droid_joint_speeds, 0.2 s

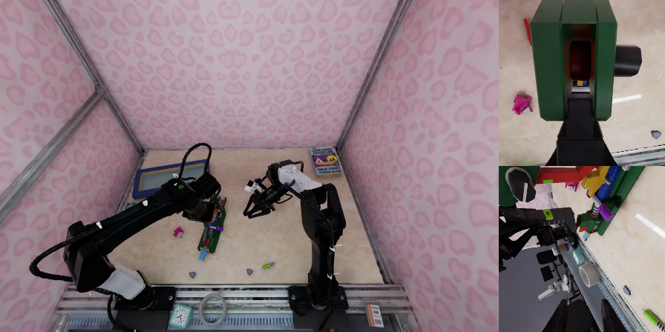R joints 19 114 86 -82 -59 -14, 257 -65 153, -44 76 -47, 10 -48 -87, 32. L joints -44 89 78 -67 -7 -31, 244 100 161, 21 -4 -98, -20 -98 0, 22. Camera -114 -80 884, 64 1 -77, 0 -100 -2

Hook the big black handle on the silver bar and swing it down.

[0.00, 0.00, 0.00, 0.00, 0.00, 0.00, 0.65, -0.01, -0.02, -0.03, 0.04, -0.01, 0.00, 1.00]
